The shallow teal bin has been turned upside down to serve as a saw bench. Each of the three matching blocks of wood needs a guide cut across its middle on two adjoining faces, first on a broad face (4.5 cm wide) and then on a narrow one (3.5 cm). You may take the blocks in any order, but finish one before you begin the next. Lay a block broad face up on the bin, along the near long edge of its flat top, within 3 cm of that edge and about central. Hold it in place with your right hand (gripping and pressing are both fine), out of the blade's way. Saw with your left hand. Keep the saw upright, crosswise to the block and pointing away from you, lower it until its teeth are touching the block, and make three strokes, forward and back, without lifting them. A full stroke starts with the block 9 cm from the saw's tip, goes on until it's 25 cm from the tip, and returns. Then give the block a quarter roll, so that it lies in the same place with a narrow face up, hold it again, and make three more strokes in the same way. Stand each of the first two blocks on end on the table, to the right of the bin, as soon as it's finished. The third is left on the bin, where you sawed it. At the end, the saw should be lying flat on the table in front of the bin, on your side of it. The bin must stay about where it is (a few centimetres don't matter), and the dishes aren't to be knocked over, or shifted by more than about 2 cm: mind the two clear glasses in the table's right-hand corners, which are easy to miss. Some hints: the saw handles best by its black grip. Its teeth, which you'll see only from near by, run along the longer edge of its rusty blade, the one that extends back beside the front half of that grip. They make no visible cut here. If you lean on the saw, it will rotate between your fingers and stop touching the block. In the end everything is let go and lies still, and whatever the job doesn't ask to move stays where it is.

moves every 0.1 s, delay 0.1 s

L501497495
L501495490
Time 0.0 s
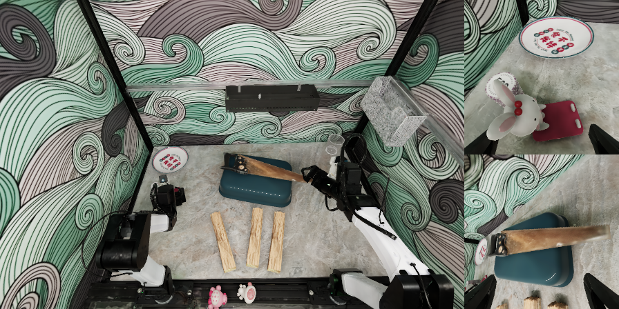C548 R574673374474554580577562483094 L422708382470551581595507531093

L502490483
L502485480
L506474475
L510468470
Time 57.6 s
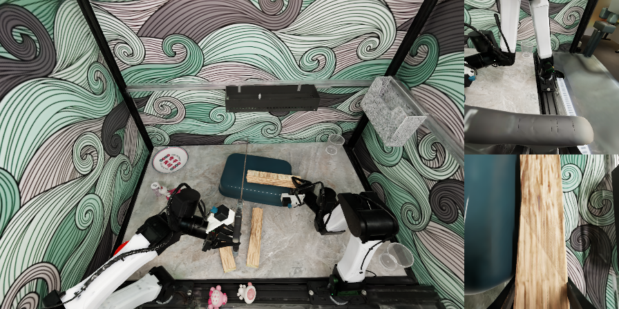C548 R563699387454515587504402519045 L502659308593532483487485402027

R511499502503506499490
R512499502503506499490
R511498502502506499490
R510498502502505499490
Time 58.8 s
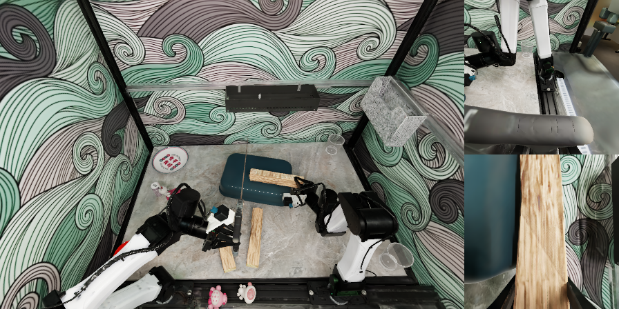C548 R566699388458514590504401517045 L502659308593532483487485402027

R498499500
R498499500
R498499500
R498499500
R498499500
R498499500
R498499500
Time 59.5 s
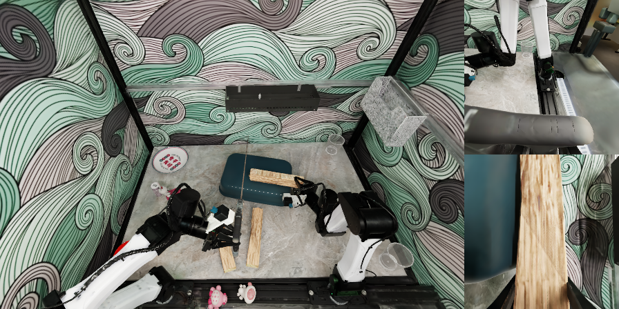C548 R566699388458514590504401517045 L502659308593532483487485402027

R498499500500500500537
R498499500500500500537
R498499500500500500532
hold
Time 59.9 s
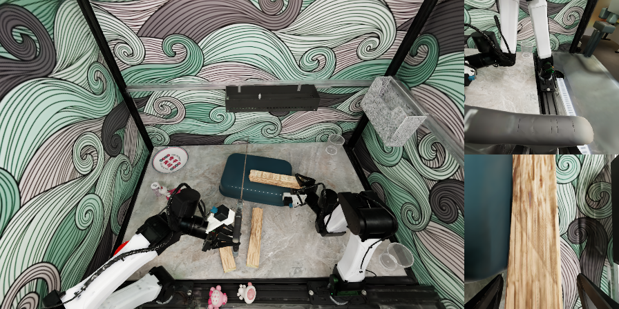C548 R566699388459513590504401516080 L502659308593532483487485402027

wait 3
R505501490499499500500
R512503481498499501500
R516508474490498503500
R517508474484496504500
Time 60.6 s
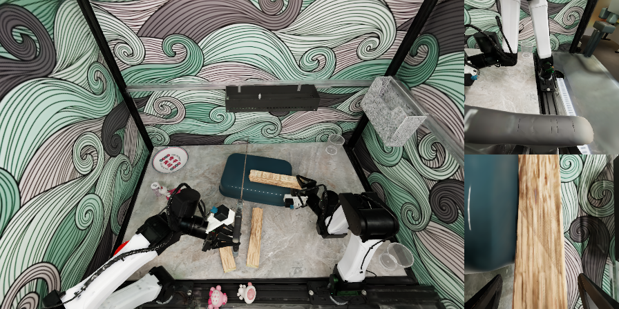C548 R568700385460515590504402518081 L502659308593532483487485402027

R511509479479495506500
R504519480473494508500
R500527482467494510500
R501526484465495511500
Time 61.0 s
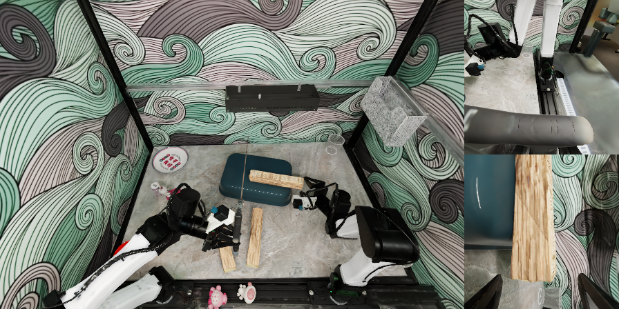C548 R574698381459524588508405530081 L502659308593532483487485402027

R501516486465496511500
R500511486465496512500
R496507485464496512500
R494505484463496513500
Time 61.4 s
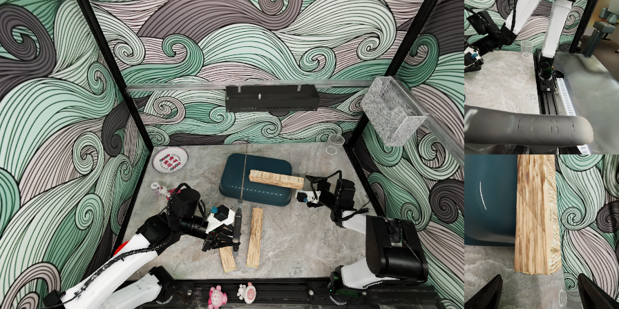C548 R576697382455541579514416552081 L502659308593532483487485402027

R491502483462496513500
R489499483462496513500
R488500482462496514500
R487504480460497514500
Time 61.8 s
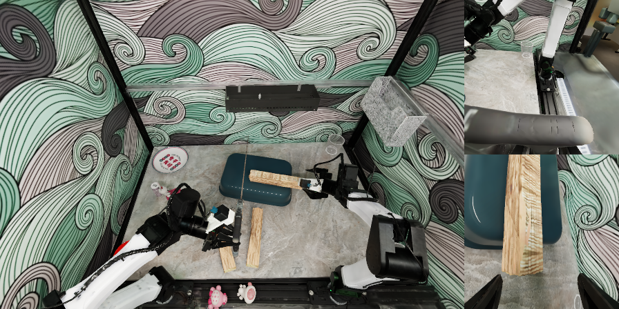C548 R575690385449557565518434573081 L502659308593532483487485402027

R486507478460497515500
R485504478460497515500
R484503479461497515500
R484503478461497515500
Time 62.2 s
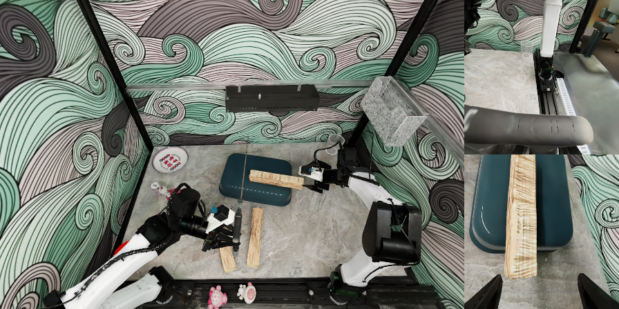C548 R575688387444567549522455587081 L502659308593532483487485402027

R485503479466497514500
R485504479471497512500
R486503480476498511500
R486501483479498511500
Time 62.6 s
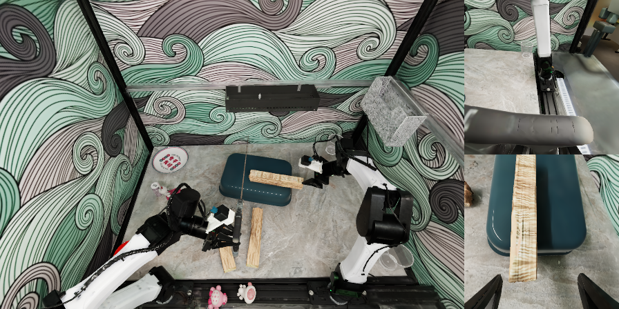C548 R574688388439573532524479595081 L502659308593532483487485402027

R486499486480498510500
R486498488481498510500
R487499486483498510500
R487501482485498509500
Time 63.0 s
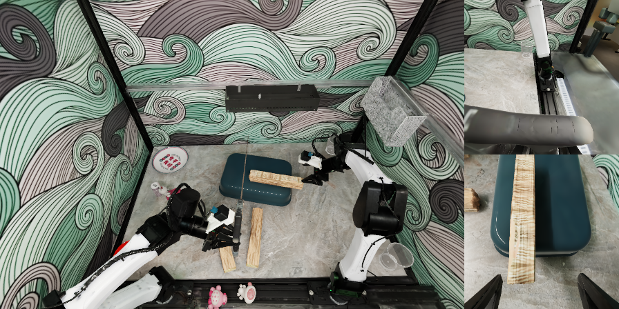C548 R573687390437574526524486596081 L502659308593532483487485402027

R488501481487498508500
R488501483489498508500
R489500485491498507500
R489501485491498507500
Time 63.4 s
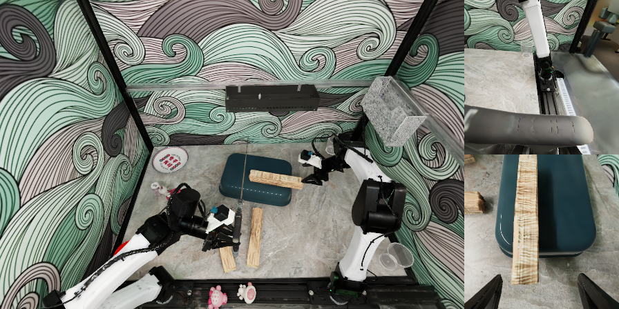C548 R573687389436574522524491597081 L502659308593532483487485402027

R490501487492498506500
R493500489494499505500
R496499492496499503500
R498499495
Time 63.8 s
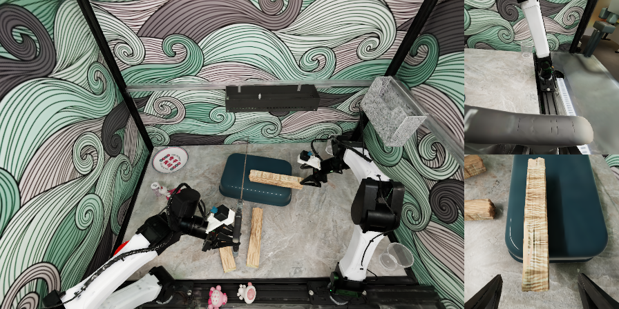C548 R570688386432571517523498597081 L502659308593532483487485402027

R500500498
hold
hold
hold
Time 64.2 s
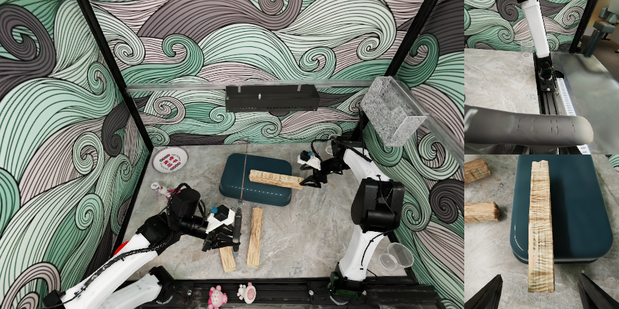C548 R570687385431571516523501597081 L502659308593532483487485402027

hold
R496510502
R492518503
R489524503
R492521501
R494519503
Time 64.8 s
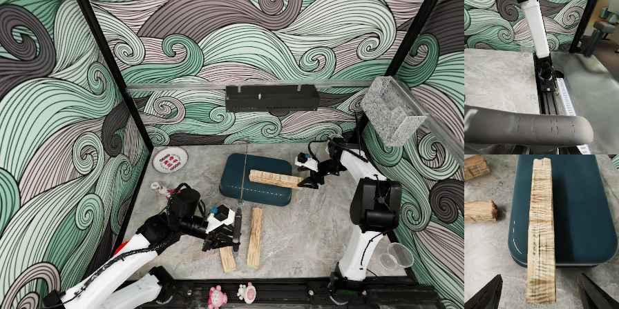C548 R567691385431571515521499598081 L502659308593532483487485402027

R496517503
R495518502
R495517501
R496516501
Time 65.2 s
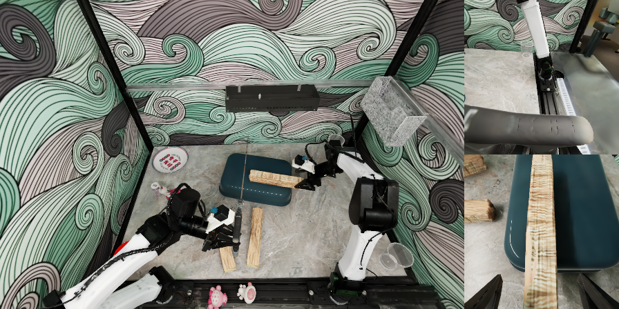C548 R565694386431570516521499598081 L502659308593532483487485402027

R496516501
R496516501
R497515501
R498512500
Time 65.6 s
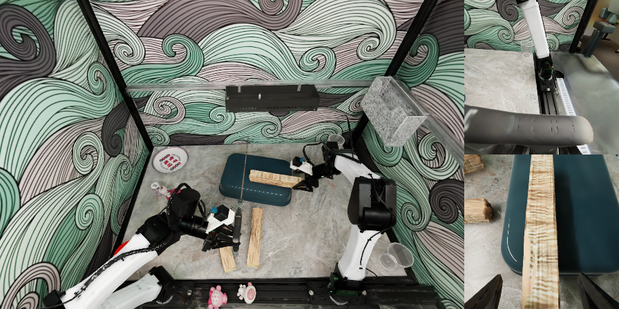C548 R564697386431570516521498598081 L502659308593532483487485402027

R500510499
R500509499
R501508498
R500508498
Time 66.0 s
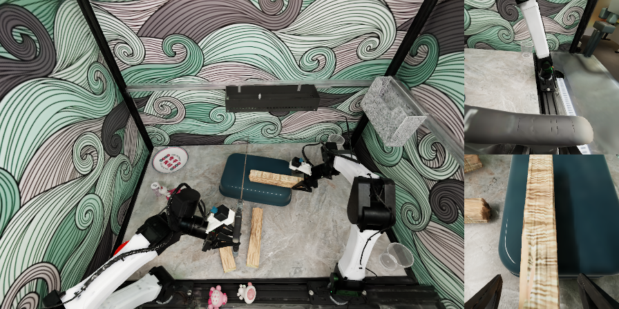C548 R564698387431570516521498598081 L502659308593532483487485402027

R500508498
R501506498
R501504500
R501503500
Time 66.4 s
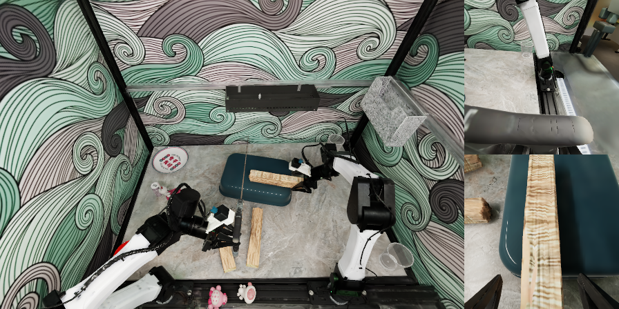C548 R563699386431570516522500598081 L502659308593532483487485402027

R502502500
hold
hold
hold
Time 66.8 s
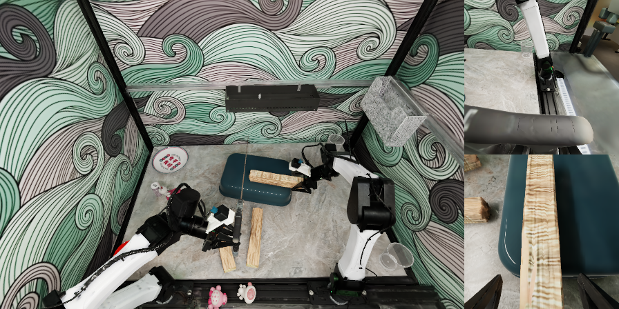C548 R564699386431571516523500597081 L502659308593532483487485402027

hold
hold
R500500500500500500460
R500500500500500500460
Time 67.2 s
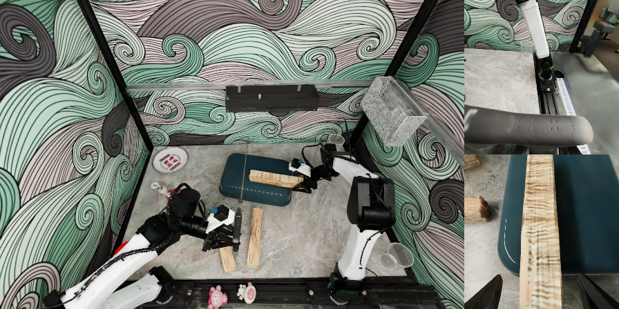C548 R564700386431571516523500597072 L502659308593532483487485402027

R500500500500500500460
R500499500500500500460
R500500499500500500466
R500500499500500500466
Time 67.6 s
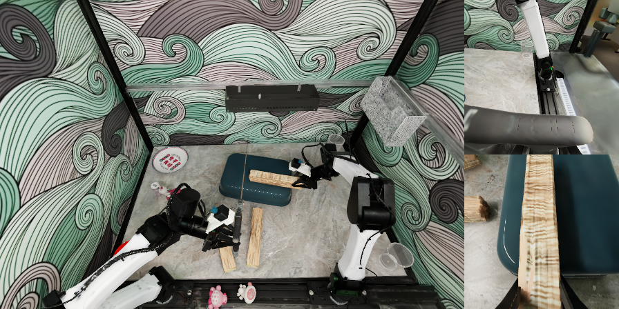C548 R564700386432571516523499597035 L502659308593532483487485402027

R500500499500500500466
R498487500502500504490
R497474501503499508490
R493462501504499511490
R489451502505499515490
R480446506508500516490
R472444508509501516490
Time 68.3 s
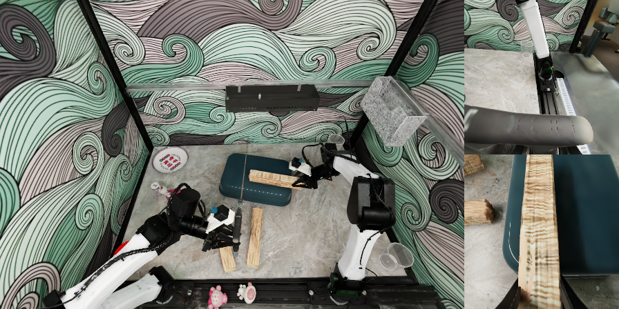C548 R563698385430570515523502597035 L502659308593532483487485402027

R462454507509502513490
R455462507509501510490
R454470506508500508490
R469474507507501507490
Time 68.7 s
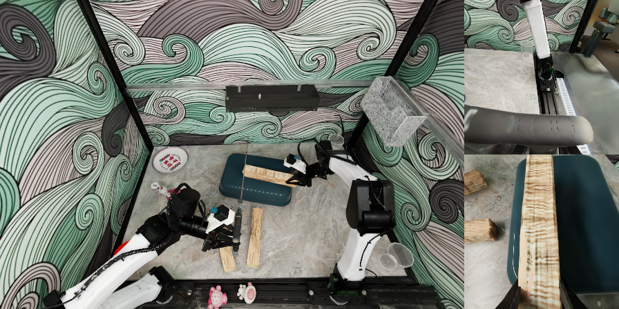C548 R554694386428567516525503597035 L502659308593532483487485402027

R478476508508501506490
R483477507508501505490
R483476505508500504490
R482475504509499504490
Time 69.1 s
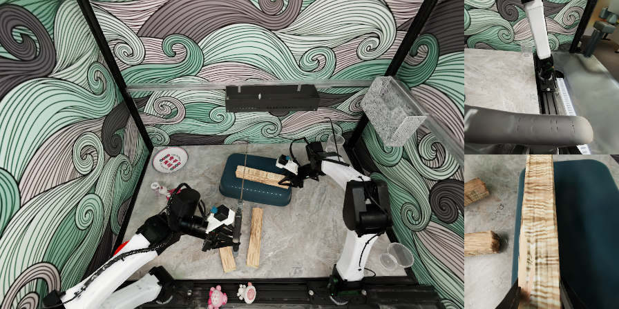C548 R548695386427567515525506597035 L502659308593532483487485402027

R483475504509499504490
R486474505509499504490
R487473506510499504490
R486473506510499505490
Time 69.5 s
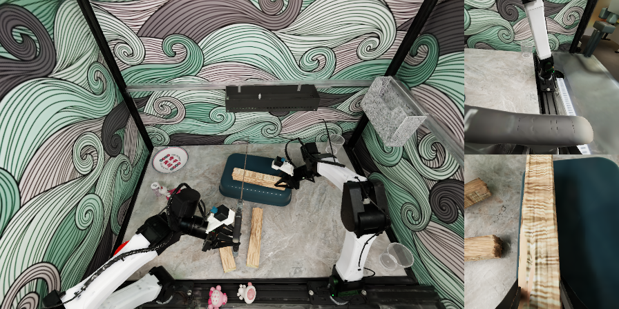C548 R544696384428568514525507597035 L502659308593532483487485402027

R486473505510499505490
R489473505510499505490
R491471507510499505490
R494470508511499505490
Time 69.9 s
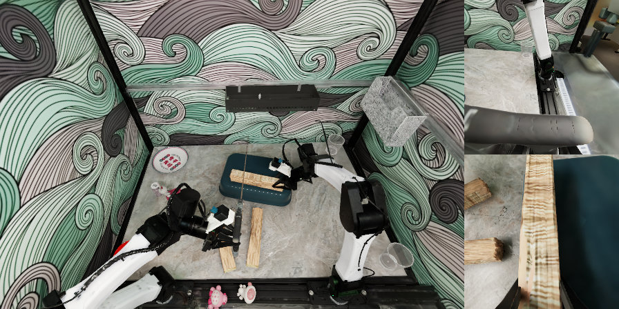C548 R542697384428569513525508597035 L502659308593532483487485402027

R494469508511499505490
R494469508511498506490
R494469508511498506490
R494471507510498505490
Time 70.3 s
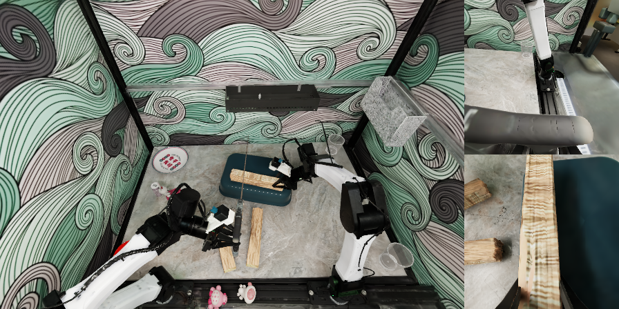C548 R542695384428568515525505597035 L502659308593532483487485402027

R494478506507498505490
R494486504504498505490
R495493503502499504490
R497496502
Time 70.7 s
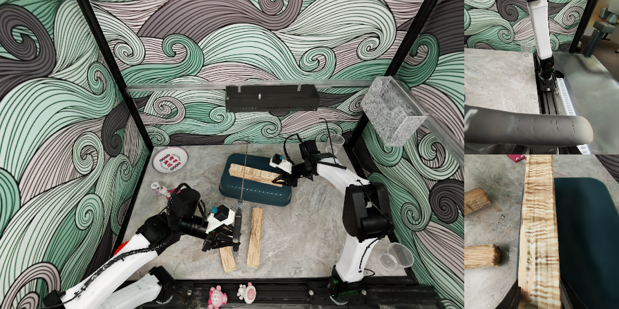C548 R541691385426565519524500597035 L502659308593532483487485402027

R498498501
hold
hold
hold
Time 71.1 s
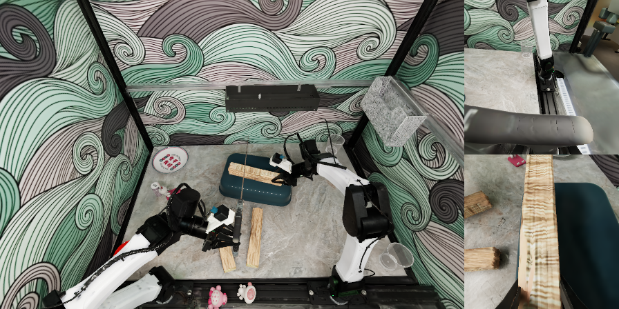C548 R540690386425563519524499597035 L502659308593532483487484402027

hold
R501507501499500497490
R501514501499500496490
R501520501498499494490 L501509496496502501490
R503525500498500493490 L503516492492504501490
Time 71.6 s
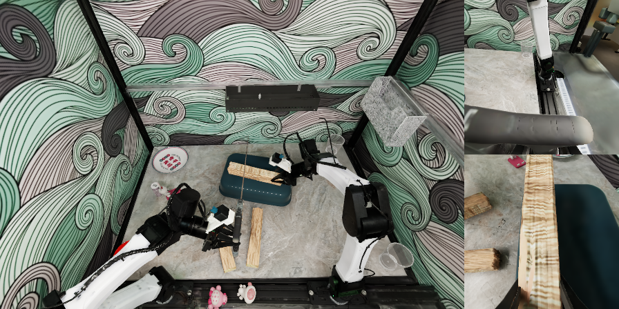C548 R540689386425563519524499597035 L502659308593532483487484402027

R504529501497500492490 L504521490490505502490
R506528502497501492490 L504515492491504501490
R507530502497501492490 L504508492493504500490
R507529502497501492490 L504503492496504498490
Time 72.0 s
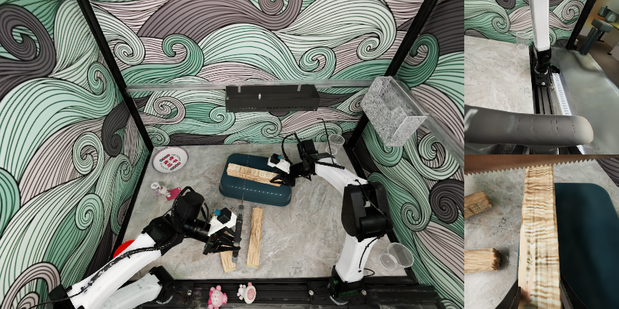C548 R539691386426564518523499597035 L502666307591534478487474404027

R507529501497500492490 L505503492496505498490
R506529501497500492490 L504505492495505498490
R506528501497500492490 L504506493495505499490
R507527501497501492490 L503506492495504499490
